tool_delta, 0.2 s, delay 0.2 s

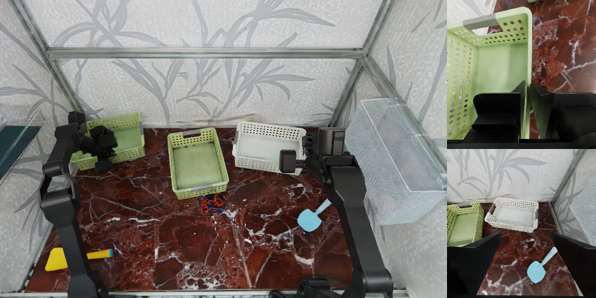R 249 606 473, 2 64 77, 100 0 -2, 86. L -446 813 650, 29 87 39, 32 30 -90, 3. Camera 887, 0 77 64, 100 0 0

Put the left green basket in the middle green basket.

R500500500 L514519500497502506497
